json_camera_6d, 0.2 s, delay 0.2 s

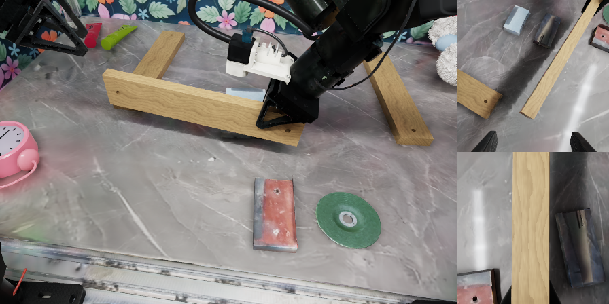R 58 -55 492, -52 46 72, 23 -74 64, 19. L -219 -165 446, 64 40 66, 31 65 -69, 63. Camera 419, 2 -68 -73
{"right": {"position": [0.058, -0.055, 0.492], "rotation": [-0.824, -0.496, -0.275, 0.232, -0.736, 0.636], "gripper": 0.019}, "left": {"position": [-0.219, -0.165, 0.446], "rotation": [0.702, -0.651, -0.288, 0.315, 0.647, -0.694], "gripper": 0.063}}

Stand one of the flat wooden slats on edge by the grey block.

{"right": {"position": [0.064, -0.011, 0.520], "rotation": [-0.866, -0.440, -0.237, 0.178, -0.715, 0.677], "gripper": 0.000}, "left": {"position": [-0.214, -0.124, 0.473], "rotation": [0.763, -0.369, -0.530, -0.107, 0.737, -0.667], "gripper": 0.062}}
